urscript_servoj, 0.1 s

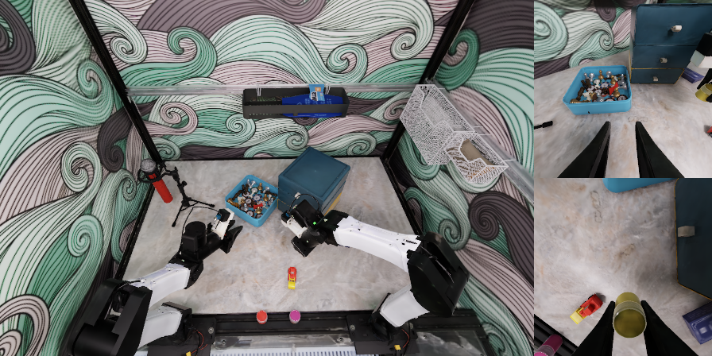R joints 43 89 58 -40 0 0, 244 -75 79, 24 22 -95, 68 -73 0, 33. L joints -16 71 14 34 23 8, 300 148 119, 72 -61 -33, -65 -76 1, 32. Camera -130 38 871, 65 0 -76, -2 -100 -1
servoj([0.7434, 1.5570, 1.0053, -0.6951, 0.0006, 0.0066]) # right
rq_move(165) # right
servoj([-0.2753, 1.2333, 0.2529, 0.5997, 0.3991, 0.1431]) # left
rq_move(167) # left

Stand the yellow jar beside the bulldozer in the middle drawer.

servoj([0.7247, 1.4650, 1.1366, -0.9072, -0.0063, -0.0113]) # right
rq_move(255) # right
servoj([-0.3074, 1.2473, 0.2626, 0.6077, 0.3676, 0.1308]) # left
rq_move(166) # left
